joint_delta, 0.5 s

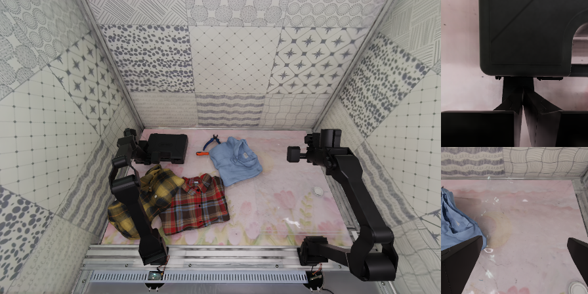R joints 1 71 73 -46 -1 1, 351 -295 269, 73 2 -68, 1 -100 -2, 86. L joints 22 124 97 -50 6 22, 441 462 45, 26 -1 -97, -2 -100 0, 0. Camera -115 61 868, 63 0 -78, 0 -100 1

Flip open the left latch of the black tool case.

L508478421563502507500
